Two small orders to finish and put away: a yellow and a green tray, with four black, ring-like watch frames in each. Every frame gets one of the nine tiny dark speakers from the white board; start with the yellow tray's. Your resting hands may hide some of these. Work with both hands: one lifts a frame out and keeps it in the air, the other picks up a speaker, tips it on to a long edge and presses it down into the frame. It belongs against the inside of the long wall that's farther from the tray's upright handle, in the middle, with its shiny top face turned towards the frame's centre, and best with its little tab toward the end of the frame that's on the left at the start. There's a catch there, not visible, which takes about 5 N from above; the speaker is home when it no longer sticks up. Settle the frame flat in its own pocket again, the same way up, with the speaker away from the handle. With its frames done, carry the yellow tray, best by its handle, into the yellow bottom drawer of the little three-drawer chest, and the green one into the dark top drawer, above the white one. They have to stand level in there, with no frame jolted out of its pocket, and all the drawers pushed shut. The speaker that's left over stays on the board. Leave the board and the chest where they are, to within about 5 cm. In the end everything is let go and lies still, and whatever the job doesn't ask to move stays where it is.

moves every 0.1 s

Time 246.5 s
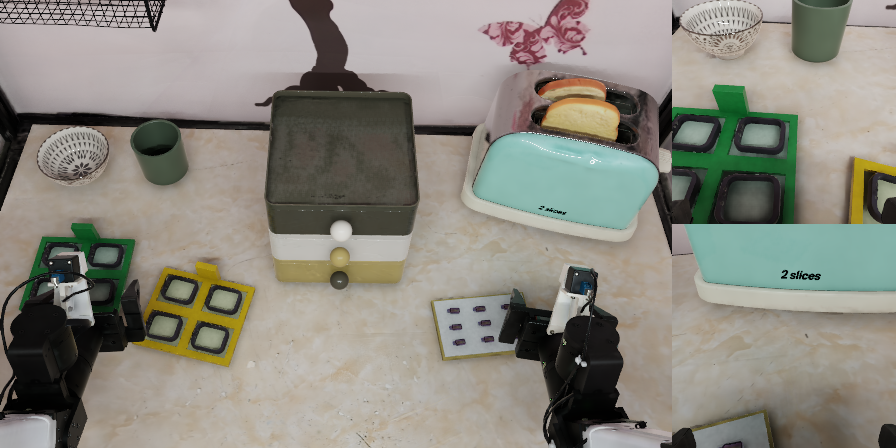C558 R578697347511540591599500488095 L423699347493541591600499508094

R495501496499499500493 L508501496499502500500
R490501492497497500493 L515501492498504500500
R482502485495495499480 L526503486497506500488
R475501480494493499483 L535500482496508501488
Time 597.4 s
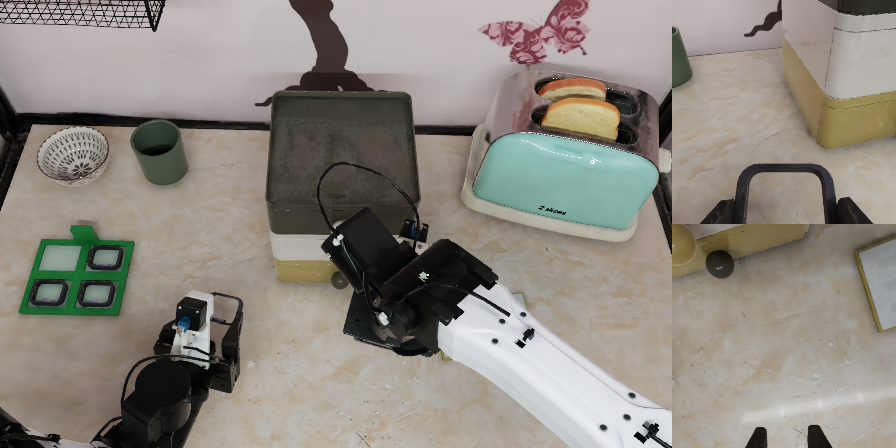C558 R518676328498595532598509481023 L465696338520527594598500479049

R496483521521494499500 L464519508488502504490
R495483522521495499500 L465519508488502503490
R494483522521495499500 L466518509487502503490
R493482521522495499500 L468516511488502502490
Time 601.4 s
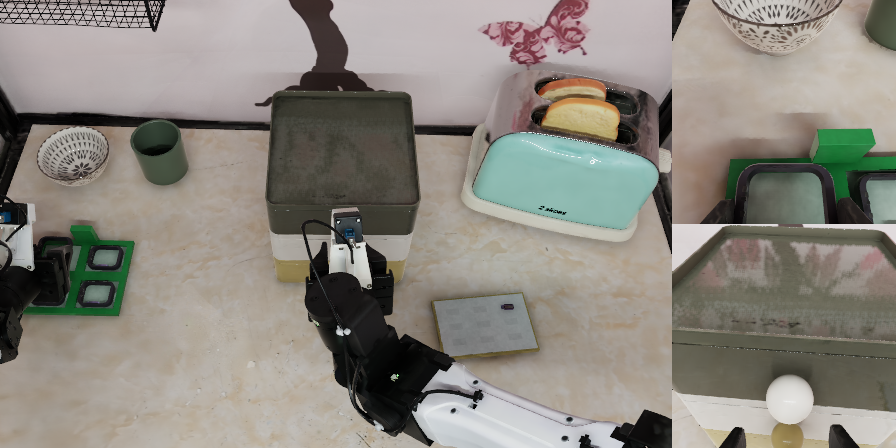C558 R504669349490531595599497511044 L397708366501555584600499499049

R500502500
R501502499
hold
hold
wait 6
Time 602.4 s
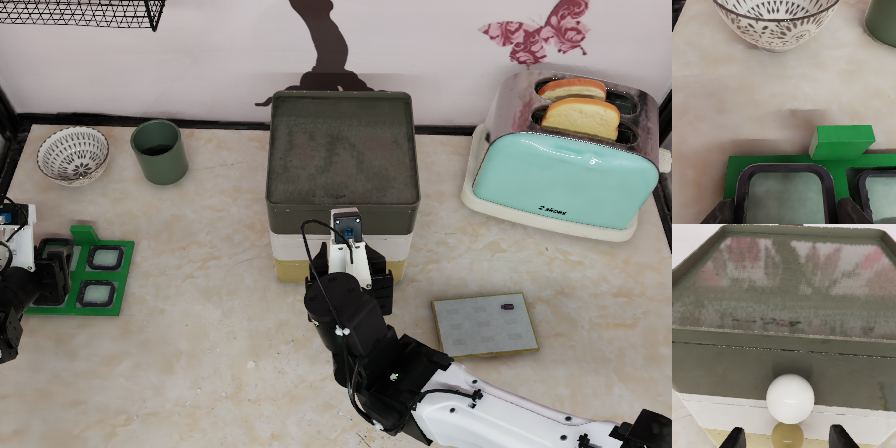C558 R504669349490531594599497511044 L397708366501555583600499499049

R501504503 L499503501
R501506506 L499507501
R501507510 L498510501
R500507513 L498513501
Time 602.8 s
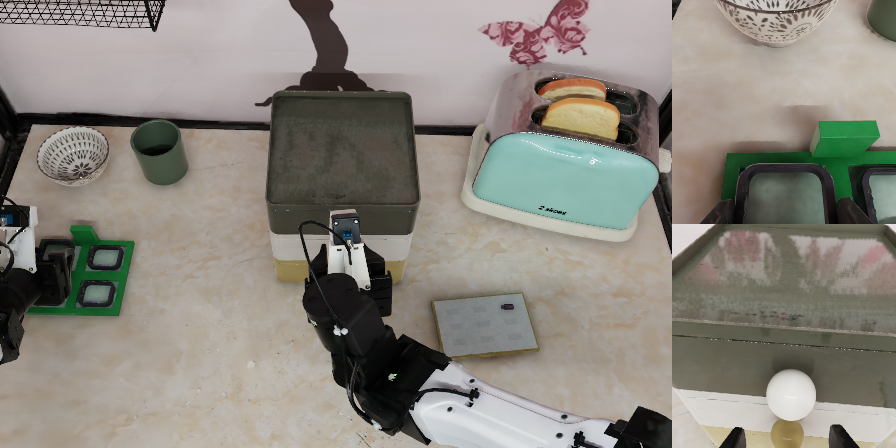C558 R504671349491532594599496511044 L397710366501556583600499499049

R499503512 L498508501
R499498514 L499505501
R498494515502499502500 L499503501
R498494516502498502500 L500504501
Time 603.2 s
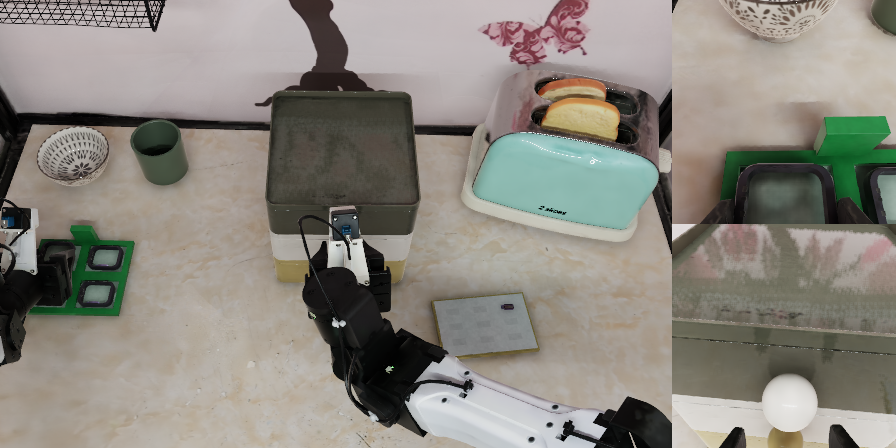C558 R504672351491533594599495511044 L396711366501556583600499499049

R499496513502498502500 L500505500
R499497512 L500505499
R498497513 L500506499
R498496514 L500506499
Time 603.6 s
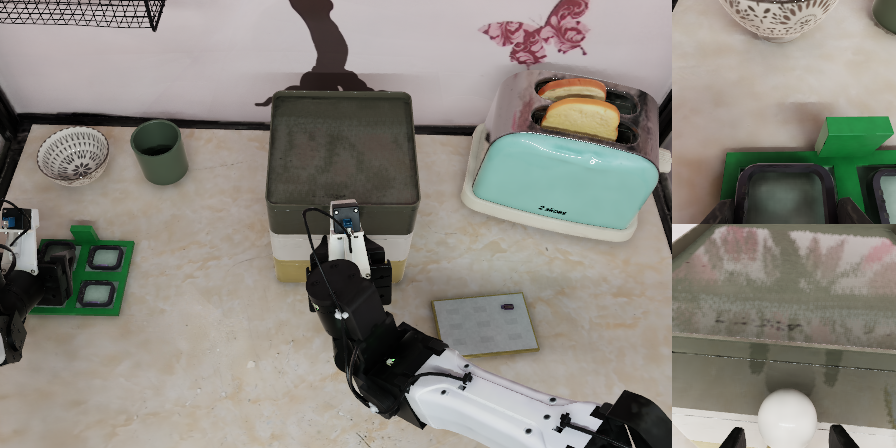C558 R504673354490533594599495512044 L396712367501555583600499499049

R498496512 L501506499
R498495509 L501505498
R498496506 L501504498
R498496506 L501505498
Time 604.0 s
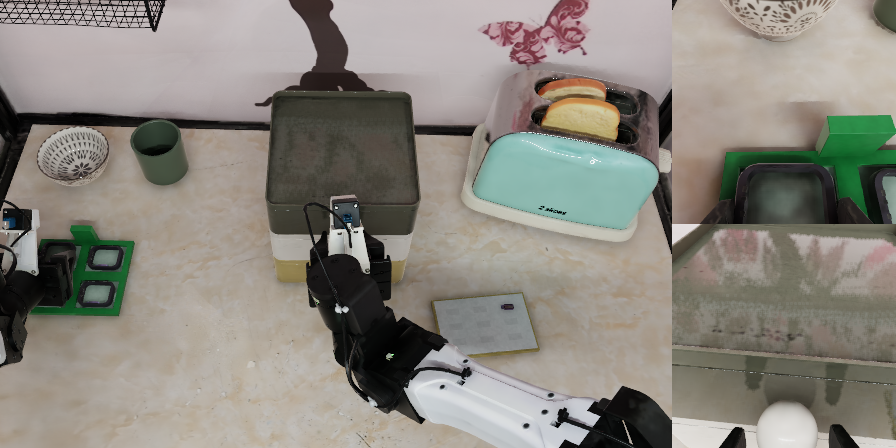C558 R504672355490533594599496512044 L396712367501555584600499499049

R499497506 L501505498
R499497506 L501505498
R499497505 L501505497
R499497504 L501504497
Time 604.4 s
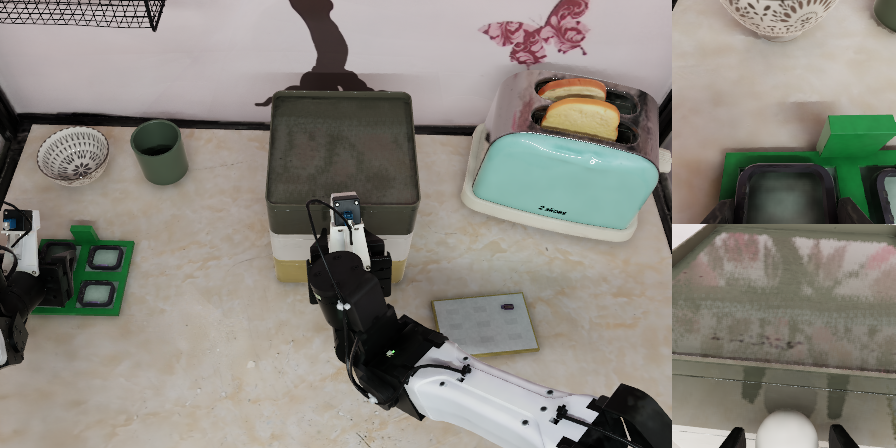C558 R504672356489532594599496513044 L396713367501555584600500499049

R499498502 L501503498
L500502499
hold
hold
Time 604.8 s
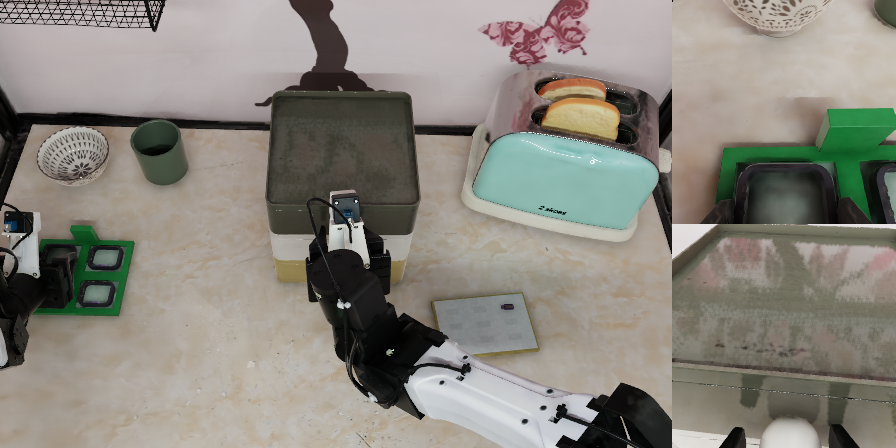C558 R503671356489531594599497513044 L396713366501555584600499499049

R501501500500501500490 L500501500
R502501500500501500490 L500502500
R502501499500501500480 L500502499500500500507
R502501499500501500486
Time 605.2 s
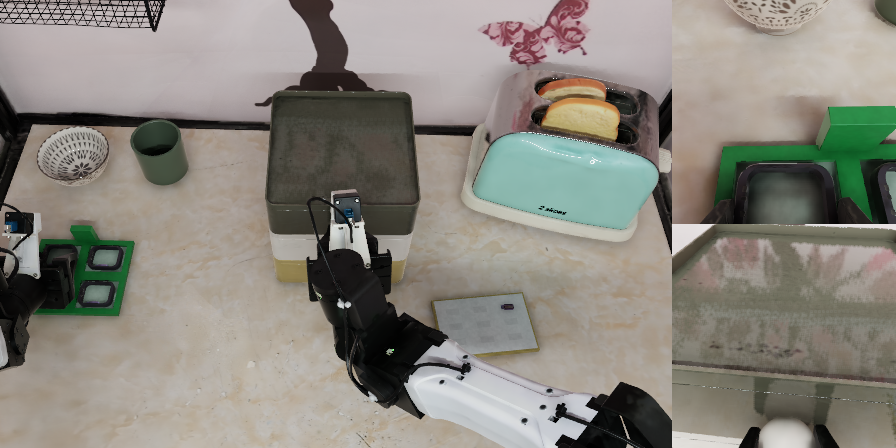C558 R504671356489531594599497512028 L396714366501555584600499499049

R501501499499500500489 L500500500500500500514
R500501499499500500490 L500501500500500500508
R500501494499500500490 L500500500500500500508
R500501489 L500498500
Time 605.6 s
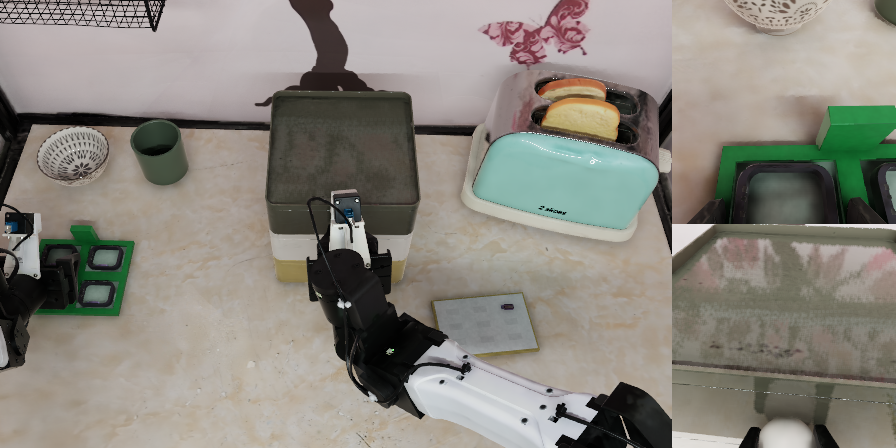C558 R504671356489531594599497512028 L396714366501555584600500499060

R501501481 L500495500
R503501475 L500492500
R504501463 L500486499
R504501456 L500479498
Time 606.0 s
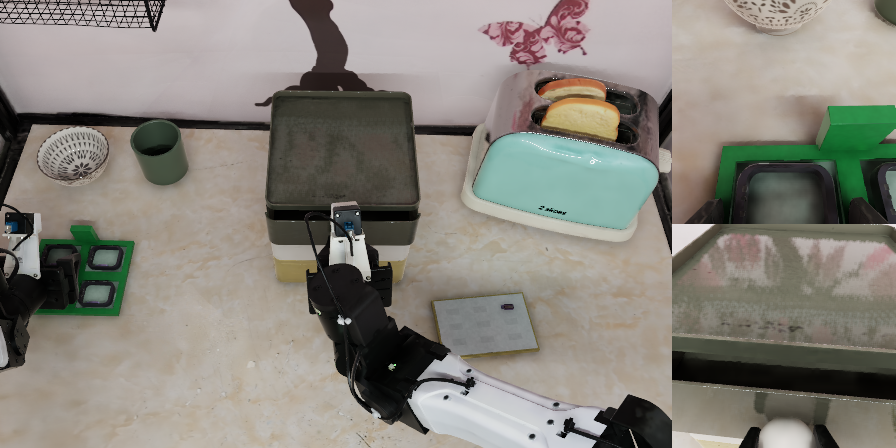C558 R504671351489531594599497512028 L397714366501555583600499499061

R504501451 L501470498
R504501450 L501460499
R504501449 L505457504
R504501449 L508459508501500500500
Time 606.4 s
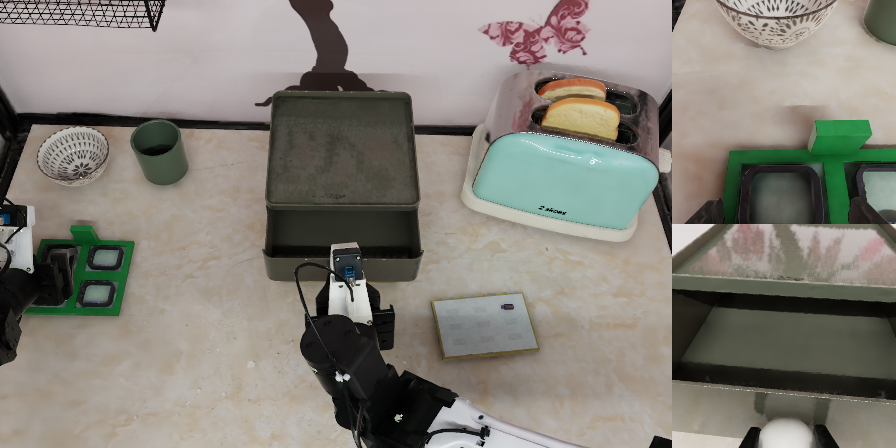C558 R504671337490531594599497512028 L397707365501556583600499499061

R504501451 L513466513500500500500
R504500455 L516473514499499500500
R505500464 L515478513
R505500469 L511482511499497500500
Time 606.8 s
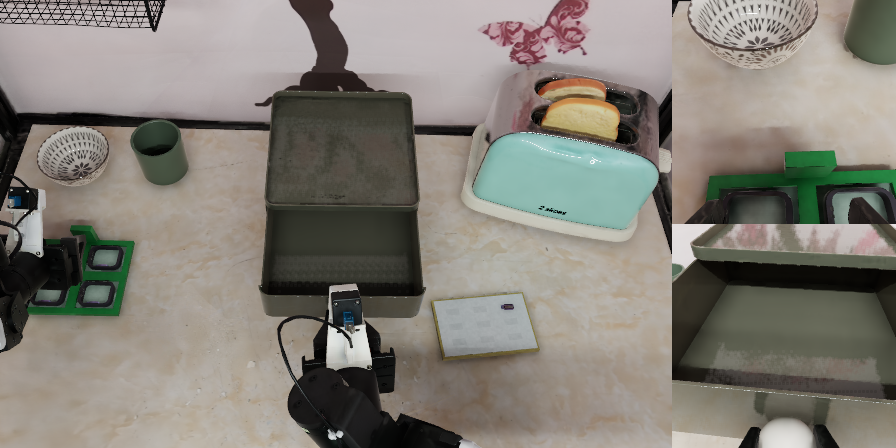C558 R504671325490531595599497512028 L402703368502558582600499498061

R505500473 L506483510500497500500
R505500475 L505483511501497500500
R505500478 L505484510
R505500481 L505486510
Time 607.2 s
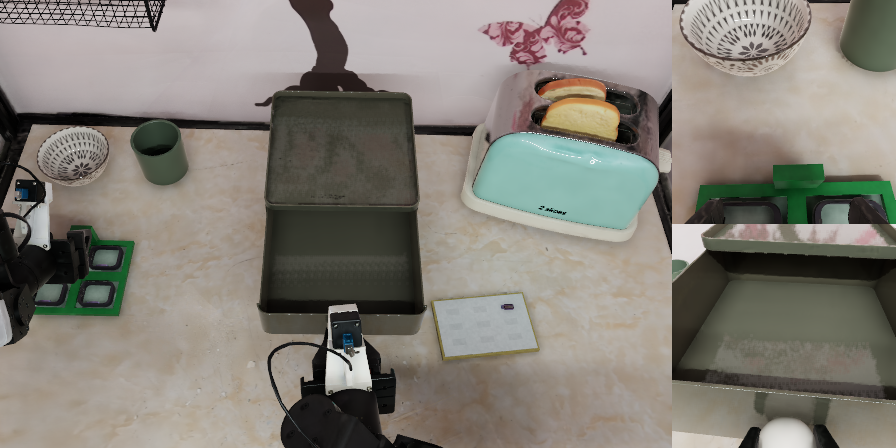C558 R504671320490531595599497511028 L404702370501558581600499499061

R505499485 L503487508
R505499485 L502490508
R505499485 L501494508
R505499484 L501496508
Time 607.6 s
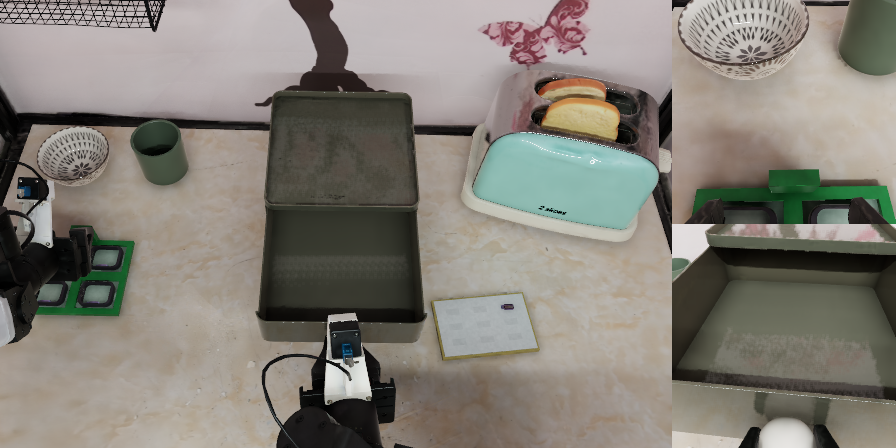C558 R504671317490531595599497511028 L404702371501558581600499499061

R505499485 L501497509
R505499487 L501495509
R506499490 L500491509
R506499491 L500488509
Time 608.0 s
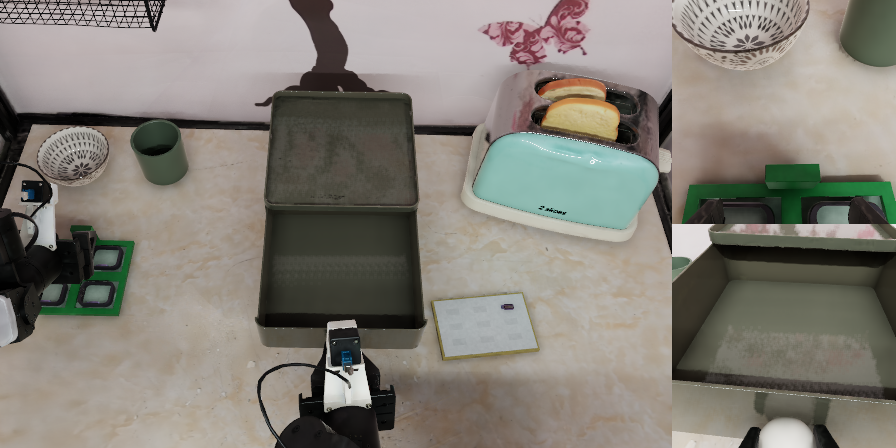C558 R504671316490531595599497511028 L404704371501559580600499499061

R505499492 L500488509503498501500
R506499492 L500488509
R506499492 L500488509
R505499494 L500490507
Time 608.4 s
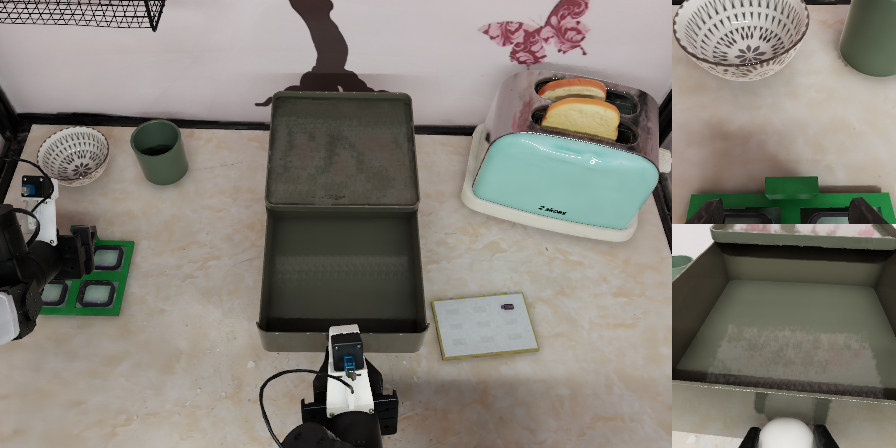C558 R505671314490531594599497512028 L405702372500558581600500500061

R503499497 L499494503
R502499500 L500497501
L500498500
L501498500
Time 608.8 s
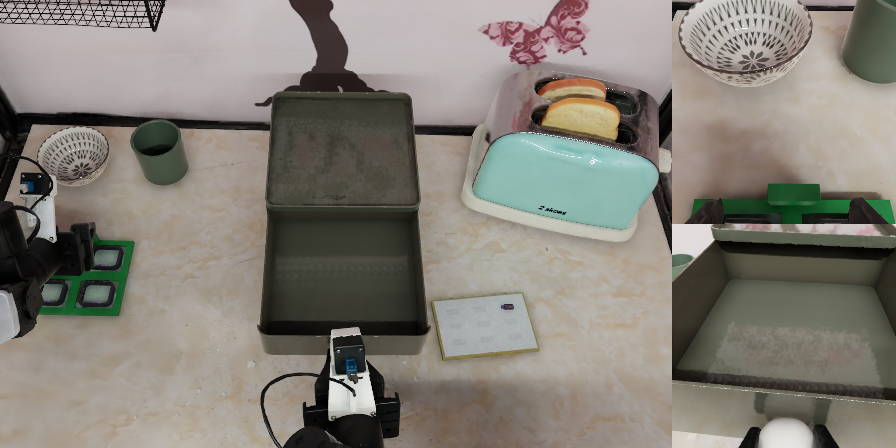C558 R505671314489532594599497512028 L404702373499558582600500501061

hold
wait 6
R501499501501500500514 L501502502
R501499500501500500509 L502505503
R500500500501500500517 L503508504
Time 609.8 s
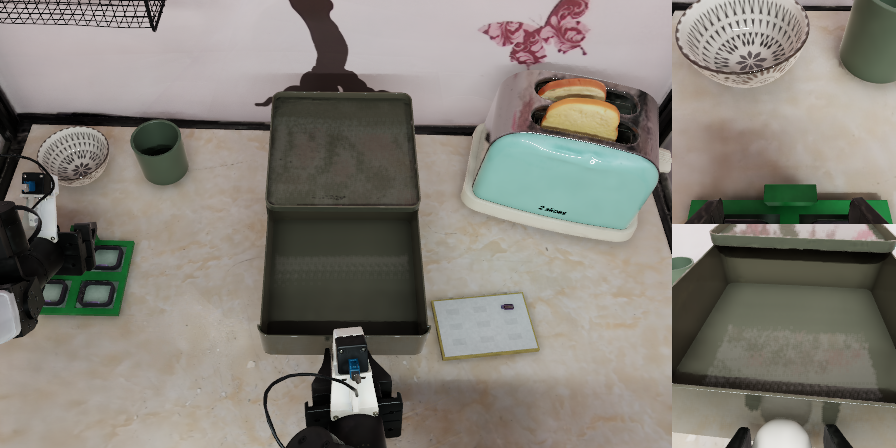C558 R506670314490531595599497512040 L405702373499557582600500501061

R498503500500500500510 L502512505500501500500
R498504494499500499506 L501516505
R499503487 L499519505
R499503479 L500519505
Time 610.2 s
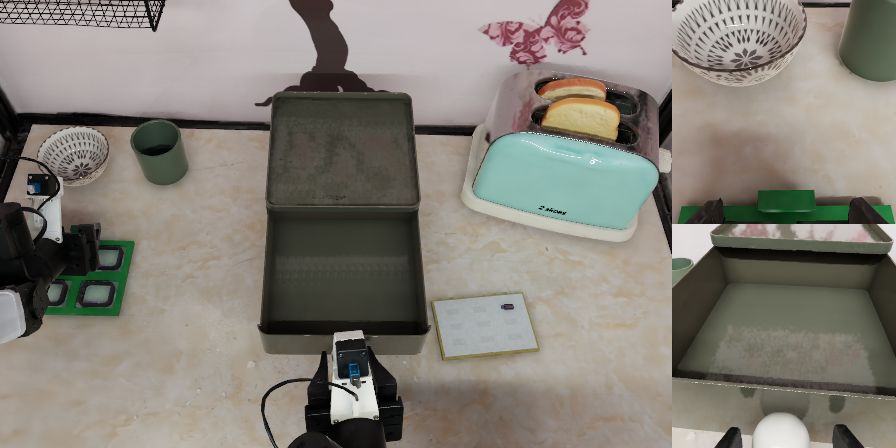C558 R506670312490530595599496512048 L405704374500558582600500500061

R500501474 L500518505
R510498479500500501494 L500516505
R520496485500501501494 L499516505
R532497493500502501488 L499513504
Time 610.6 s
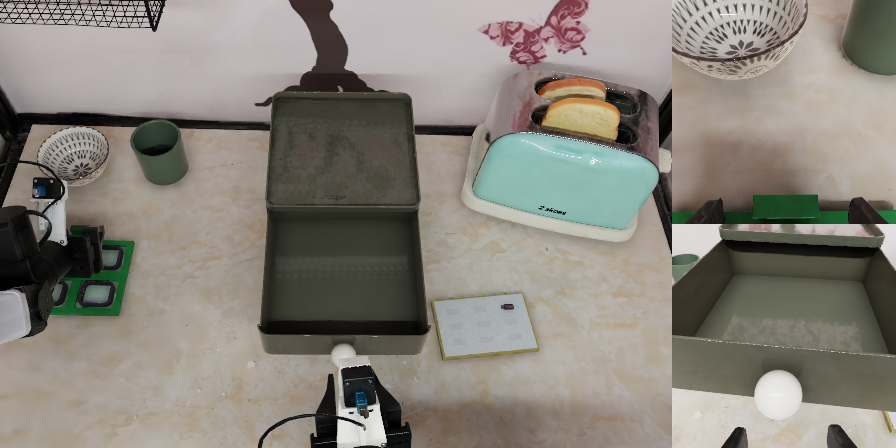C558 R509669306489530595599496513041 L405708375500558582600500500061

R537499496499502500491 L499510503
R538502498499501499486 L500508502
R536502499499500498490 L500507502
R526504500498500498495 L500508501
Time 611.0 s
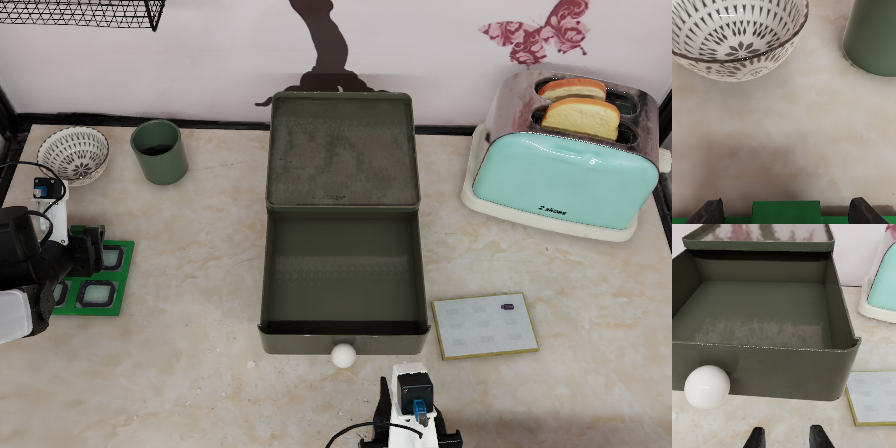C558 R521667305490528595599499511025 L405708376500557582600500500061

R519505499498499497490 L500508500
R515507499497498497490 L500505500
R515508499497497496495 L500502500
R514507500497497497500
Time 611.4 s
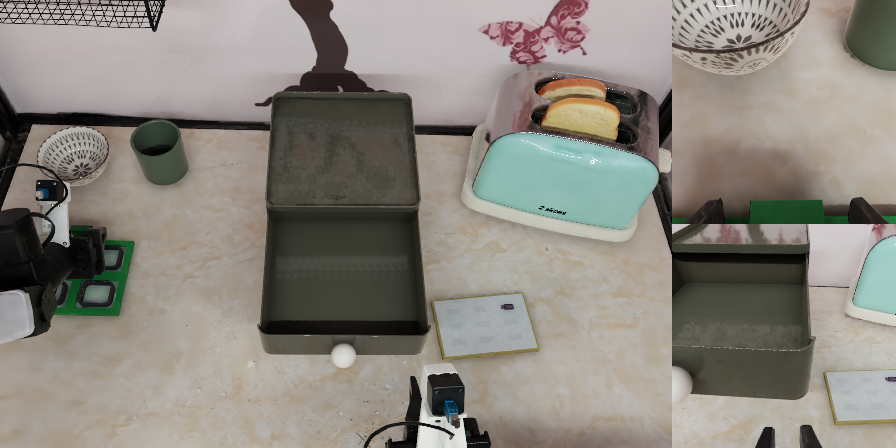C558 R527667305491528596599499510015 L405710376500558582600500500061

R509506499497497497500
R504507499497497497500
R503507499497497497495
R505508499497498497495
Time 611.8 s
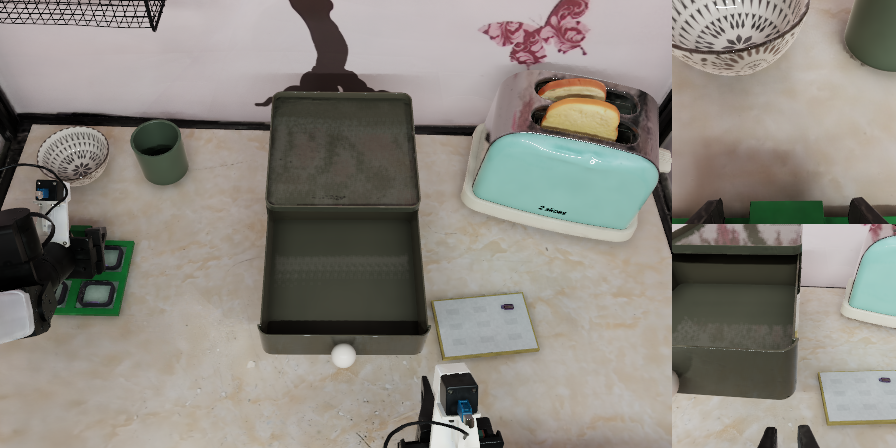C558 R530667305490528595599499510012 L405710376500557582600500500061

R507507499497498497500
R507507499497498497500
R504507499497498497500
R501508499497497497500
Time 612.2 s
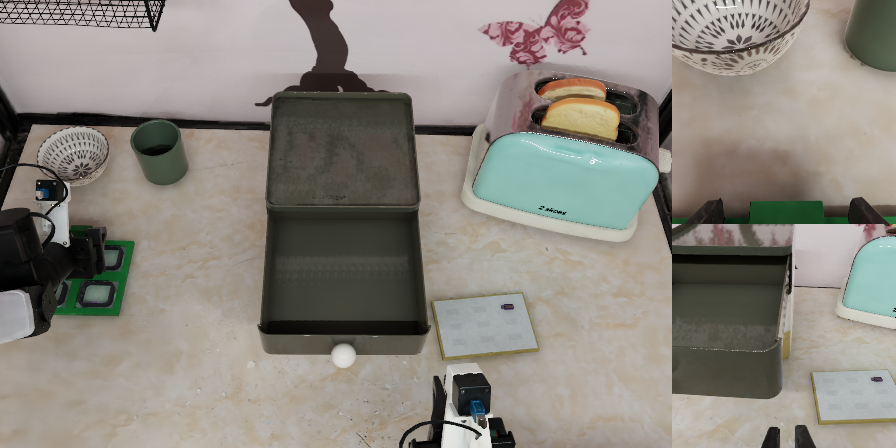C558 R532667304491528596599498510010 L405710376500557582600500500061

R498508499497497497500
R498508500497497498500
R498507500497498498500
R498506500497498498500
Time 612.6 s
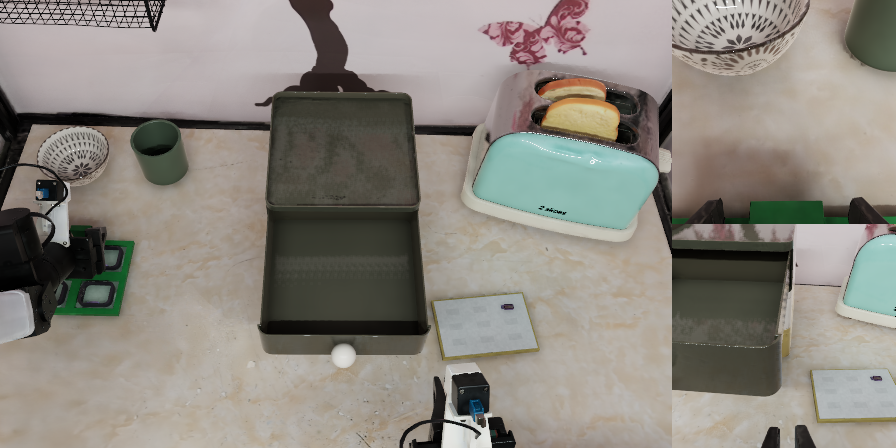C558 R532667305490529595599497511010 L405710376500557582600500500061

R498505499498498499500
R498504499
R499503500
hold
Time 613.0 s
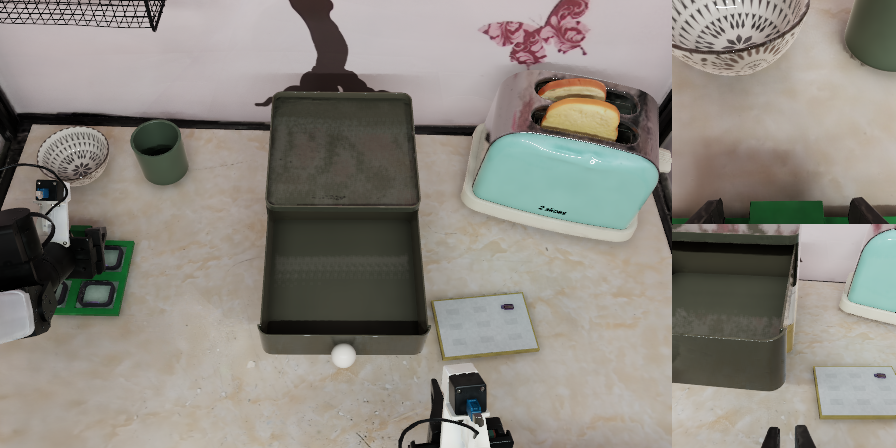C558 R532668304489531594599497513010 L405710376500557582600500500061

hold
hold
hold
hold
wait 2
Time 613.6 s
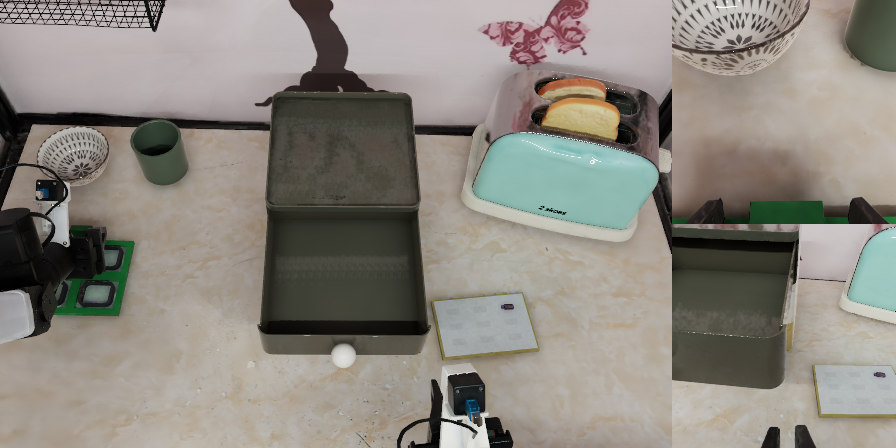C558 R532669304489531594599496513010 L405710376500557582600500500061

L500501500499500500478
L500501500499500500478
L500501500499500500470
L500502499499500500481
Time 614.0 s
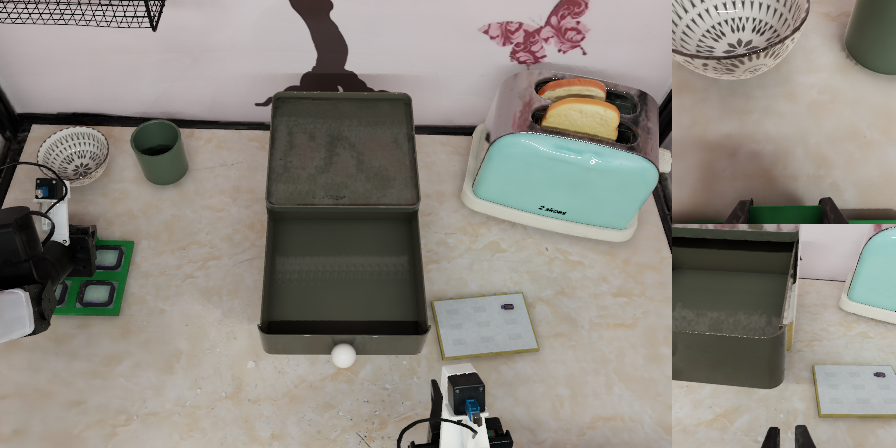C558 R532669304489531594599496513010 L405709376500557582600500500031

L500503498499500500484
L500503498499500500484
L500499497499500500484
L500495497
L501489496
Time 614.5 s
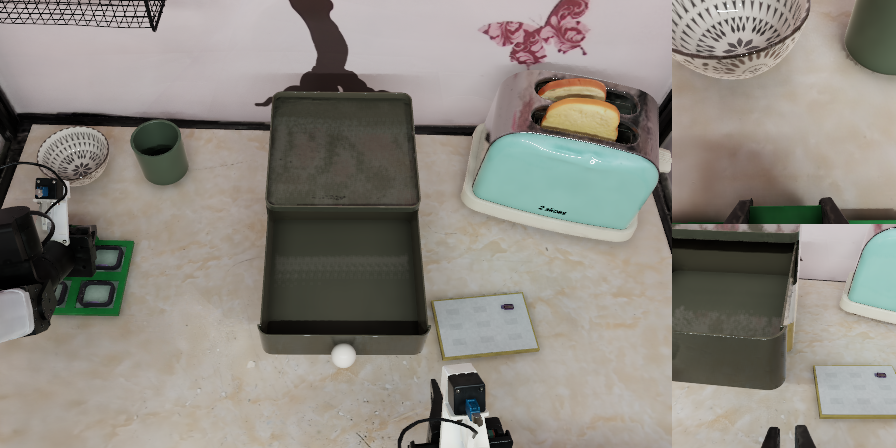C558 R532669304489531594599497513010 L405709376500557582600500500031

L502483495
L505471492
L508458491
L511440492
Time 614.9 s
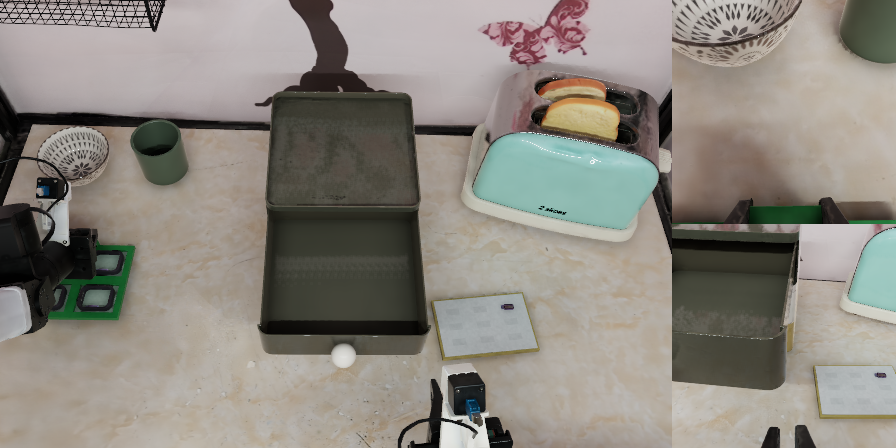C558 R532669304489531594599497513010 L407707373500562578600499500031

L512426494505500501490
L516420494506500501490
L520420492506499501490
L528428487505499500490
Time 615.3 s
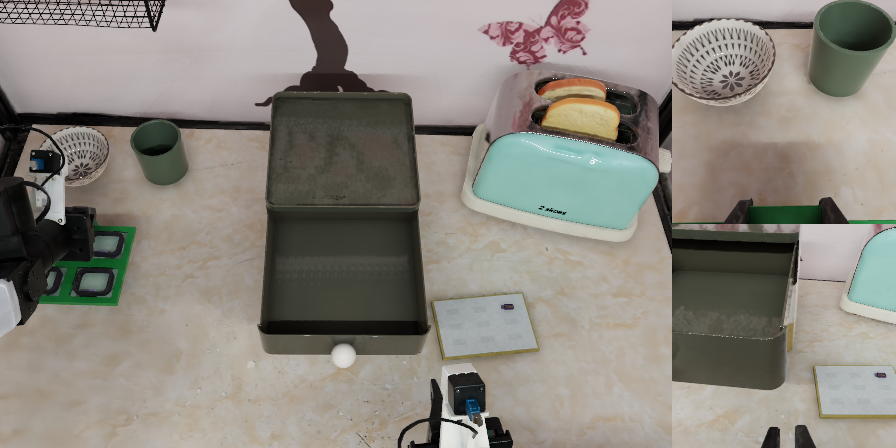C558 R532669304489531594599497513010 L413688371501560580600500499031

L533435483504498500490
L539440479503497500490
L542442477503496500490
L544440476504495500490
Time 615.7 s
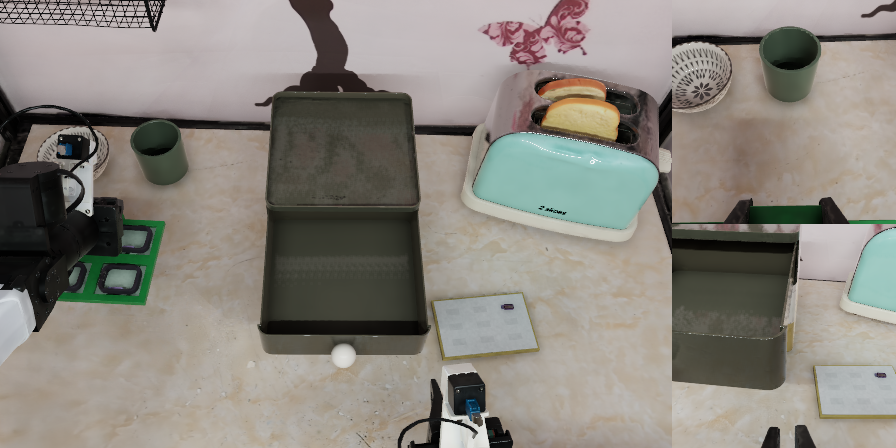C558 R532669304489531594599497513010 L429675365502562579600500497031

L543440476505494499490
L542440475505493499490
L541441474505493499490
L535448477505493499490
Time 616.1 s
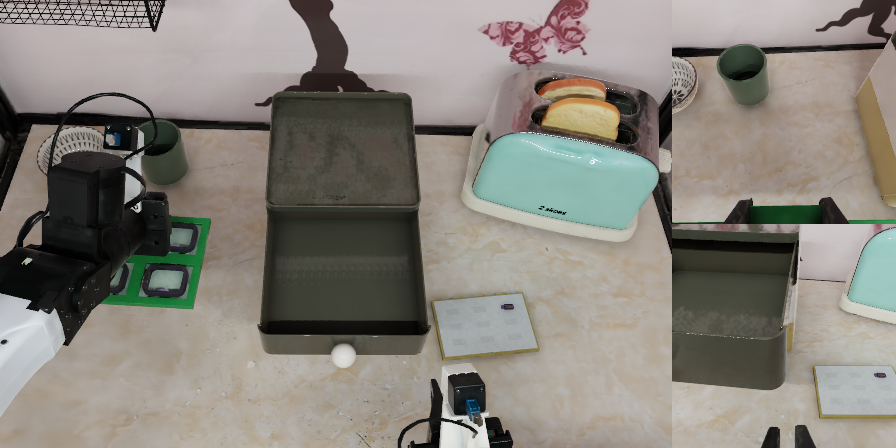C558 R532669304489531594599497513010 L448661359503561579600501496031

L529454480505492499490
L523460483505492499490
L524465487505492499490
L527469491505493499490
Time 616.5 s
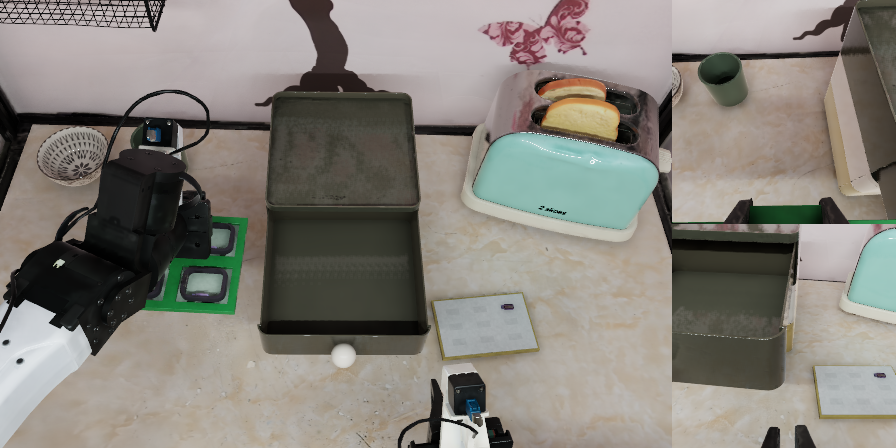C558 R532669304489531594599497513010 L461652354501560580600501498031

L528474494504493499490
L530483499503493499490
L531489500503494500490
L533490502503494499490
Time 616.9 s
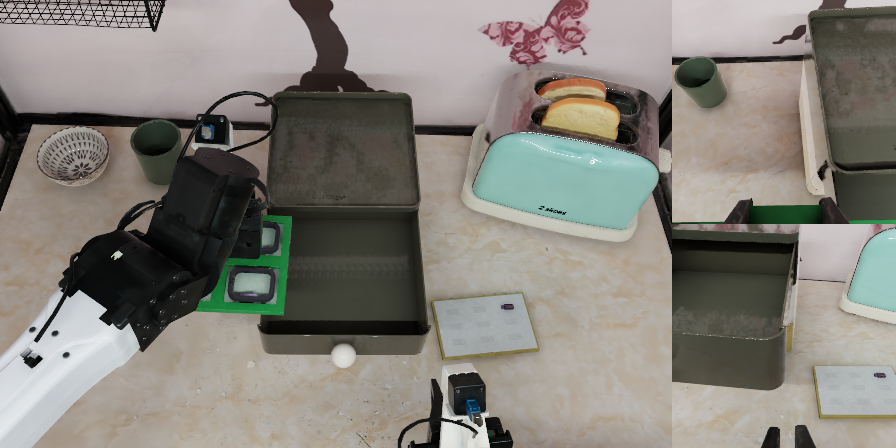C558 R532669304489531594599497513010 L475651353500561579600502498031

L519489502504494499490
L520487503505494498490
L522486503505494499490
L531485505505494498490
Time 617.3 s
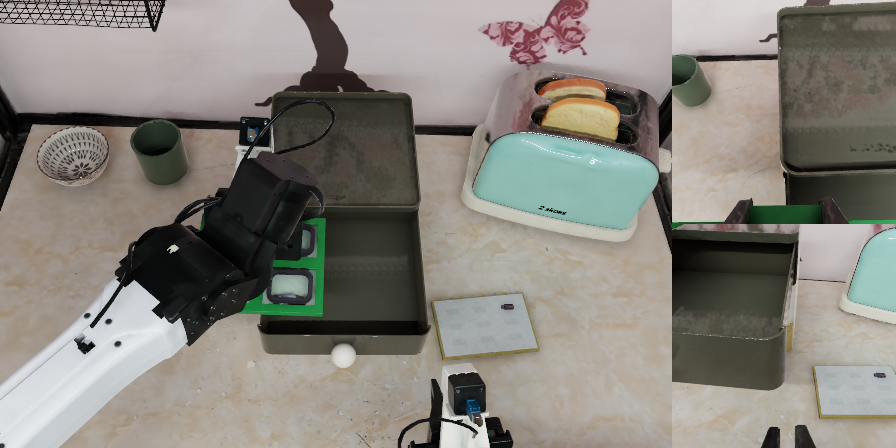C558 R532669304489531594599497513010 L485651353499561579600503499031

L524487504505495498490
L523489502504495499490
L520490503504495499490
L522487505504495499490
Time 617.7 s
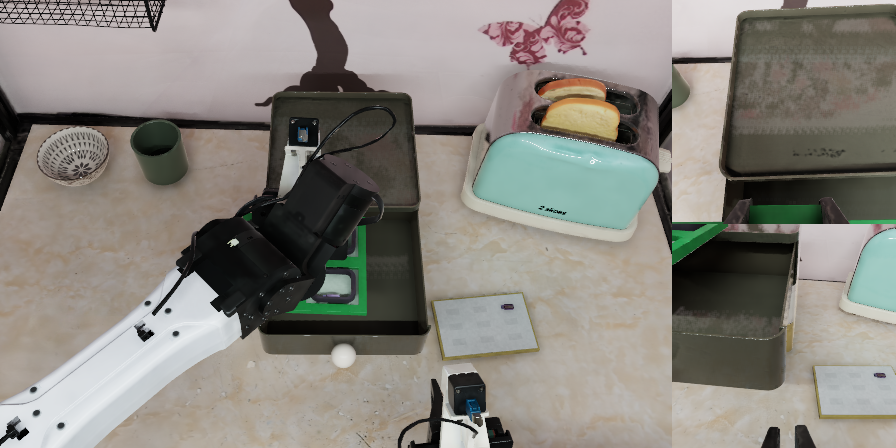C558 R532669304489531594599497513010 L497651354499560580600502500031

L516489503504496499490
L512489501504496499490
L507489502504495499490
L507487503504495499490
